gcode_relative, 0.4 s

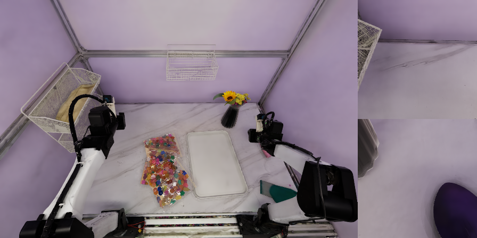R 414 -371 102, 75 -9 -66, -7 -100 5, 42. L 402 343 272, 88 16 -44, 13 -99 -11, 54. Camera -54 58 795, 64 -1 -77, -1 -100 1

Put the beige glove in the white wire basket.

T1 G91 G1 X-5.1 Y-11.7 Z2.1 A0.0 B7.4 C2.3 S41.8
T2 G91 G1 X0.0 Y16.5 Z45.0 A-0.2 B1.4 C1.7 S53.0
